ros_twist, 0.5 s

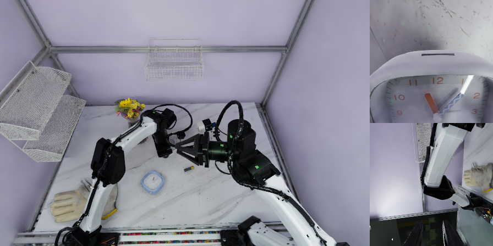R 193 -47 378, 17 97 -15, -5 -14 -99, 23. L 391 40 57, 4 -4 -100, -95 -30 -3, 90. Camera -119 -52 889, 63 -2 -78, -2 -100 1

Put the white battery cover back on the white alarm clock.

right_twist: {linear: {x: 0.003, y: -0.002, z: 0.001}, angular: {x: 0.00, y: 0.00, z: -0.01}}
right_gripper: {position: 0.025}
left_twist: {linear: {x: 0.000, y: 0.001, z: -0.032}, angular: {x: 0.02, y: 0.00, z: 0.00}}
left_gripper: {position: 0.049}
